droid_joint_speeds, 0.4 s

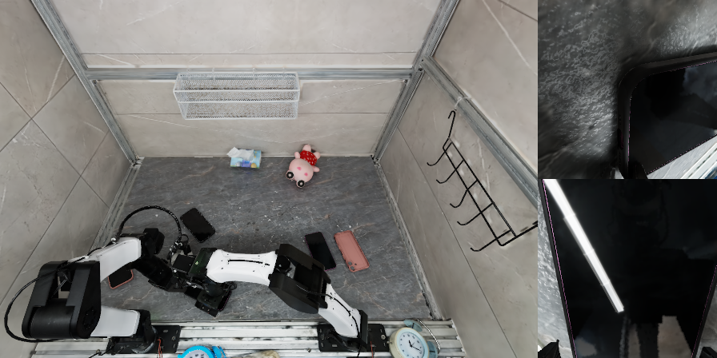R joints 74 126 97 -62 -2 7, 112 95 26, -4 0 -100, 91 -41 -4, 80. L joints 0 82 34 -56 28 26, 140 226 18, -22 -47 -86, -33 -79 52, 13. Camera -117 -57 888, 64 -1 -77, -1 -100 0

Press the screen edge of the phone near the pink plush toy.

[0.00, 0.00, 0.00, 0.00, 0.00, 0.00, 0.13, -0.02, 0.03, 0.00, 0.00, 0.00, 0.00, 0.86]
